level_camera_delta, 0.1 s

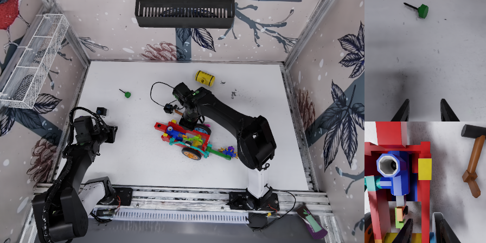R 13 818 399, -15 99 7, 40 -1 92, 34. L -327 832 393, 15 70 69, 99 -6 -15, 37. Camera 908, -1 89 45, 100 1 0

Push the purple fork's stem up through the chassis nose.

R500500500500500500501 L452505505501470504501
